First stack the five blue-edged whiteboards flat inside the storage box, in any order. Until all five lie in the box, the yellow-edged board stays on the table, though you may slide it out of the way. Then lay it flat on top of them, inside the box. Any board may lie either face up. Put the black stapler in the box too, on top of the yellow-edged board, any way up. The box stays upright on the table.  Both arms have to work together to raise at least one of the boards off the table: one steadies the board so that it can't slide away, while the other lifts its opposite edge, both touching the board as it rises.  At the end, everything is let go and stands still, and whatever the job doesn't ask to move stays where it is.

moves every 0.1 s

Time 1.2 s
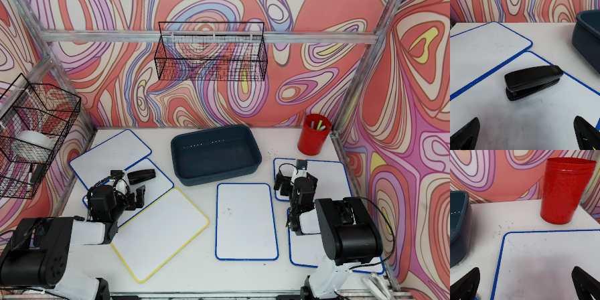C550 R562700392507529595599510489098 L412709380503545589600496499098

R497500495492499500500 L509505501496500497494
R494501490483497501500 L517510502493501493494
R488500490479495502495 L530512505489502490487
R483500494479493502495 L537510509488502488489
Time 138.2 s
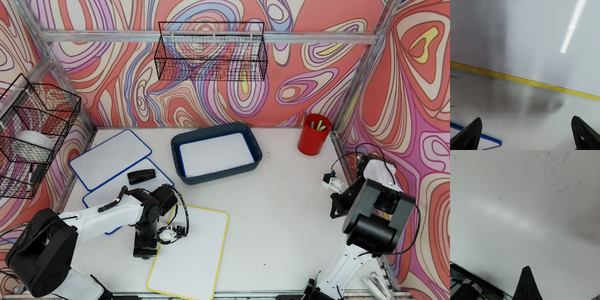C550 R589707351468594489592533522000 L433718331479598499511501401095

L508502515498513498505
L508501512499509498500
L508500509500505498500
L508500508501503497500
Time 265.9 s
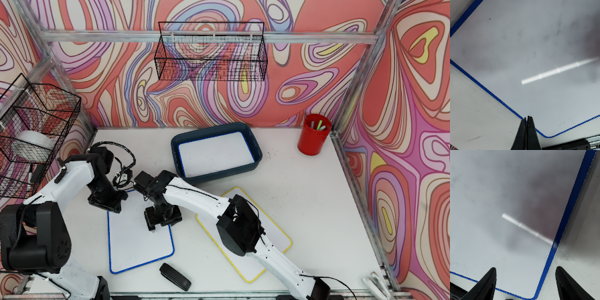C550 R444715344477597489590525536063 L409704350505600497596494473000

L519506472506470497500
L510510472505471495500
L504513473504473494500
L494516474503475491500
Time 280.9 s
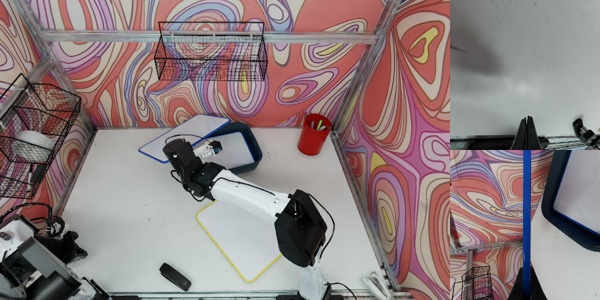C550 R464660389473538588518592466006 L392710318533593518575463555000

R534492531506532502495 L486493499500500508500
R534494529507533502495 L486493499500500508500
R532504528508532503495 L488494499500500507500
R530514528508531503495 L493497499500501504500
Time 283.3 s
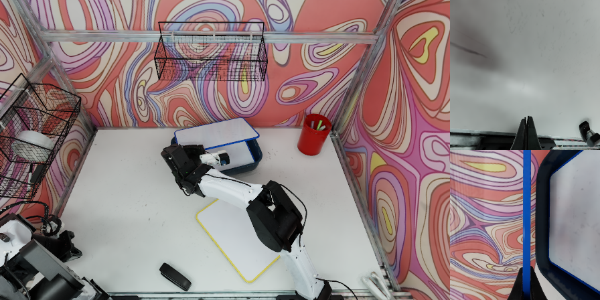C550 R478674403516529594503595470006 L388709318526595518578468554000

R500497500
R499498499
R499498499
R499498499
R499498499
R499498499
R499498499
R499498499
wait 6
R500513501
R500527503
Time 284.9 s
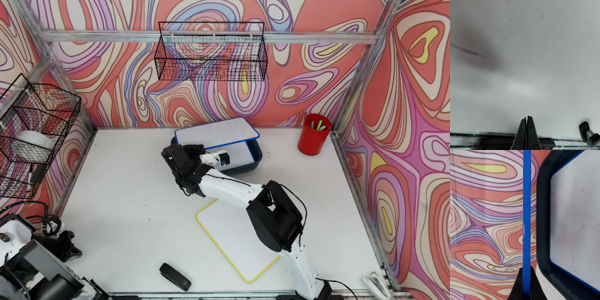C550 R479674403516529594502595470006 L388709318526595518578468554000

R500541503
R498550503
R497542504
R496541505
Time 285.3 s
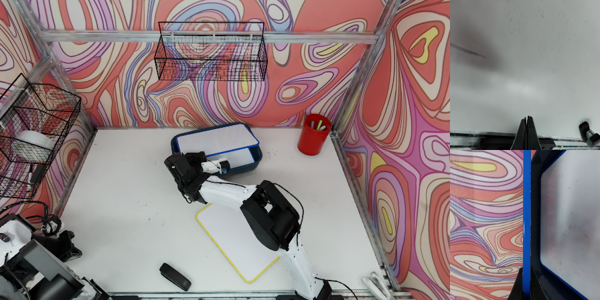C550 R479684403516529594502595470006 L388709318526595518578468554000

R497537505
R497535506
R498536506
R498533507
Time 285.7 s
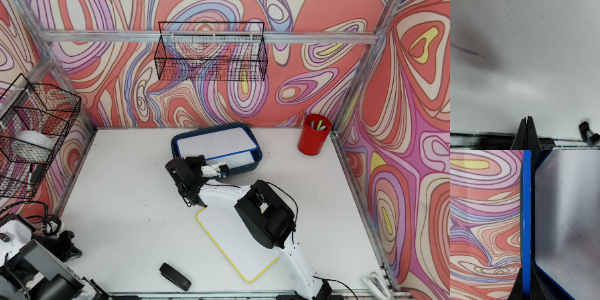C550 R478690404516528595501596471006 L388709318526595518578468554000

R499529506
R499525506493496498516
R499523505487492498516
R499520504481489498529
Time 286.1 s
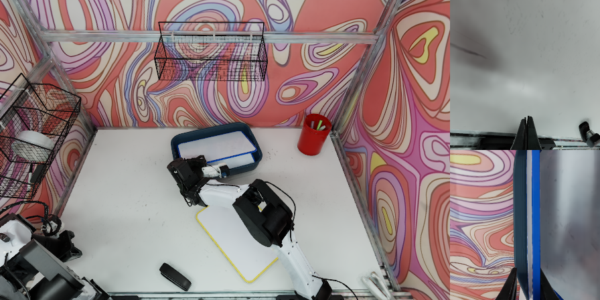C550 R478695406514533594503594467025 L388709318526595518578468554000

R498515502478487498517
R498512499476486499525
R498510495475486500517
R500508494474486501518
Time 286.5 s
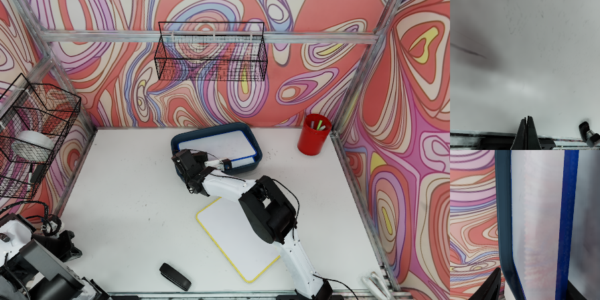C550 R478697407504550586508586449056 L388709318526595518578468554000

R500507492474486502510
R502504487480490501505
R504501482486493500500
R505497479491496499500
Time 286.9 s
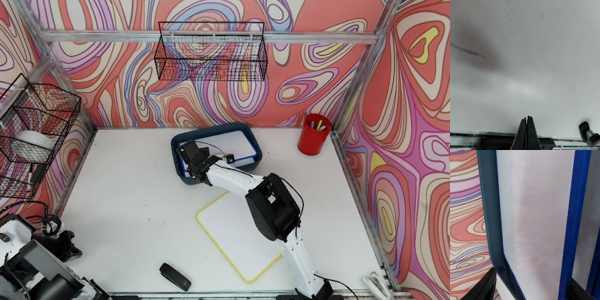C550 R478697406496563578510577438063 L388709318526595518578468554000

R504493479494497500500
R506491479495498500500
R505490478495498499500
R502476482495498499500
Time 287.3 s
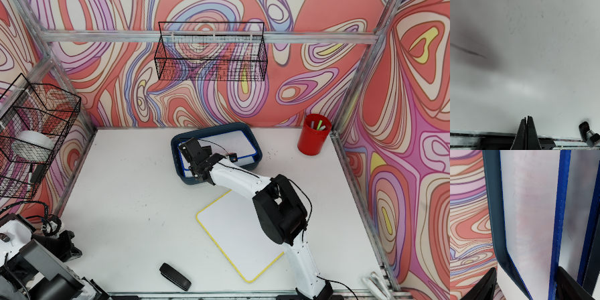C550 R480691403496564577510577437063 L388709318526595518578468554000

R501464485496498499500
R500471489496499499500
R500485489496499499500
R502503488494499498500
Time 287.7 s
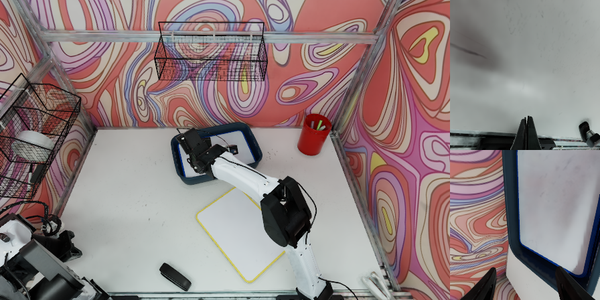C550 R480680403494562578509578438063 L388709318526595518578468554000

R501513489493499497500
R500512490494499497500
R499510491495498498500
R498508493496498499500
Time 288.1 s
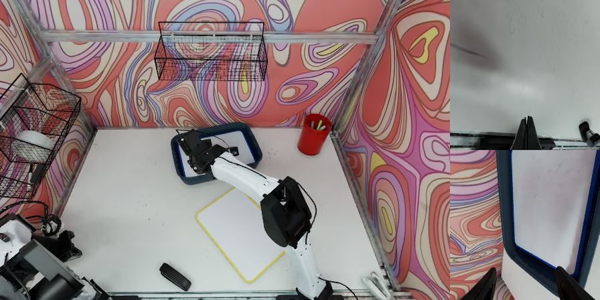C550 R481682401496565576511576436063 L388709318526595518578468554000

R497506496497498499500
R498505498
R499503499
R499502500
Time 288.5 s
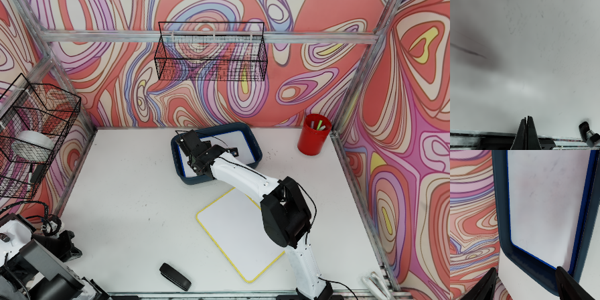C550 R481683400495567574512574434063 L388709318526595518578468554000

R499501501
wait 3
R500502501
R499502501
R500502501
R499502501
R500502500
R500502501
R500502501
R500502500
R500502500
R500502500
R503505500499497497500 L502501491495503502514
R505508499497494494500 L504503483491507504507
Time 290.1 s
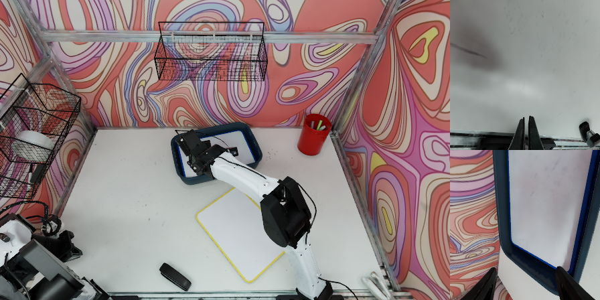C550 R480682400494567574514574434063 L388709317526595517578469554006

R511512499495491490500 L507504473486512507508
R517515499493489487500 L510505464482517509500
R521518498492488486494 L511504460480520510511
R526520497491487485494 L510504458479521510508
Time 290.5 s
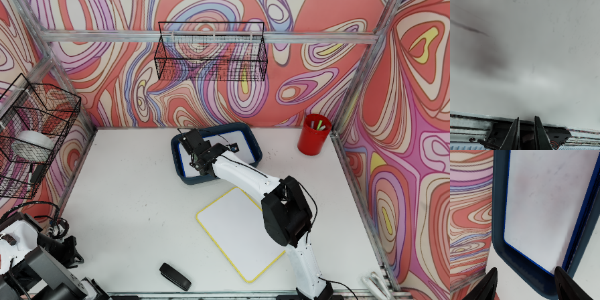C550 R482685400493570571528570434060 L390709310519598502587482546016

R526521495490487485494 L507502461480522510510
R525518493490486485500 L505500464481522510506
R524513493491486486500 L502497473484524509508
R525514492490485487500 L501496480487525509505
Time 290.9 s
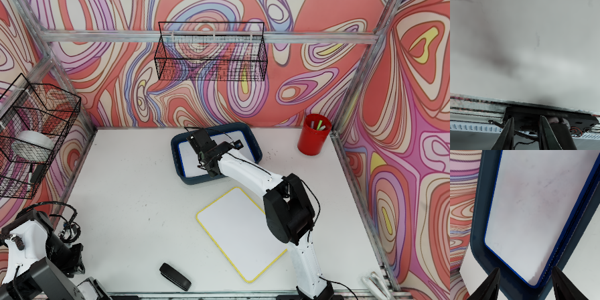C550 R488690400494577564546559433055 L391709303508598485596496527026

R526513490490485487495 L501494489490526507505
R526511490490485488495 L501493496492526507500
R525509489491484489494 L502492504495527505500
R525507488491484490500 L502490512497527505500
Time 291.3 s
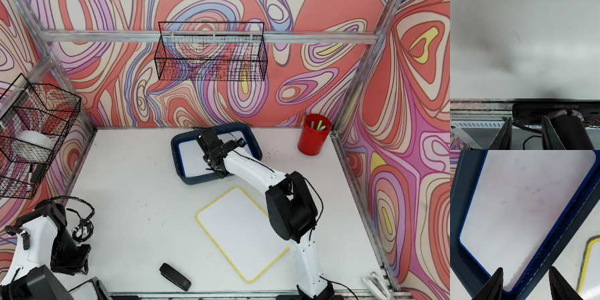C550 R494696399495583556562546436048 L392708304499598479600501500030

R525505487491484491500 L504488520500527504500
R525501487491484491500 L507488524501527503500
R524498487492483492495 L510489525502526502500
R524497486492483493495 L512489525502526502500
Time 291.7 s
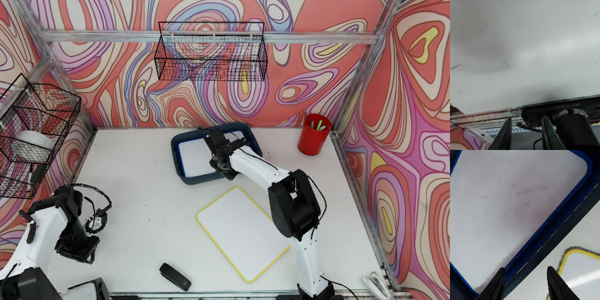C550 R500701397496588547575534443044 L395705313492598483596503472030

R524498484492483494494 L515490526503526501500
R524497484492483494500 L518490527503526501500
R523497483492483495495 L521490526504526501500
R522496483492482496500 L523489526504526500500
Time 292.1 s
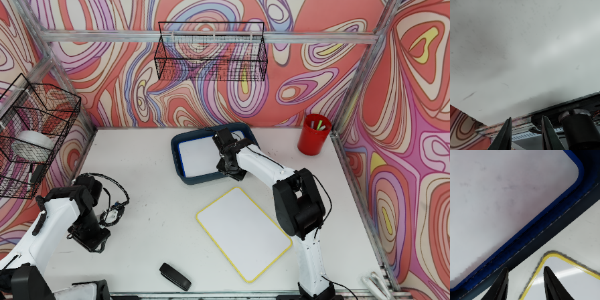C550 R506703394495592538586524454037 L401702321489599489585504447030

R522496481491482496500 L526489525504526500500
R522496481491482497500 L529490524504526499500
R522496480491482498494 L532491522504526499500
R522497479491482498494 L534490520505526498500
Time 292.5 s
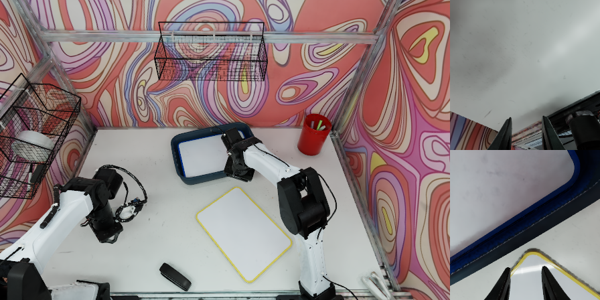C550 R511706391493596529593516468033 L411699328488599495567505426030

R521496478492481499494 L537490518505526498500
R520495478492481500500 L539490516505526498500
R519494477492481501495 L541490513504526498500
R519494478492481501500 L542490511504526498500
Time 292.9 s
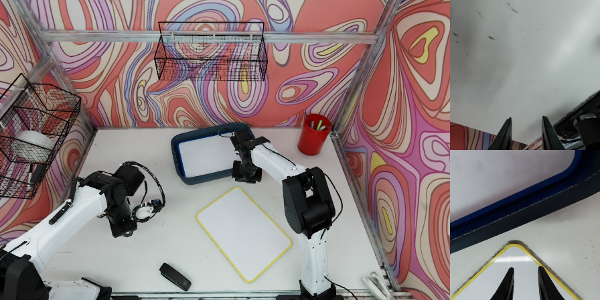C550 R517708387491598519598513484026 L424696333489599502544507410030

R518494476492481502500 L543490508504526497500
R518494475492481503500 L544490506504526497500
R512492479494486503500 L530493504504518497500
R512491479494486504494 L532493502504518497500
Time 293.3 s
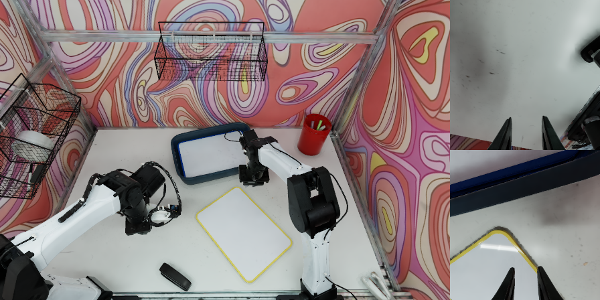C550 R521709383488599511599512500024 L436694334493600507521508403030

R511491478494485504494 L536493500504520497500
R510491480495488504500 L531493501503517498500
R512491479495488504500 L534495501503519498500
R512491478494487505500 L537497501504520497500
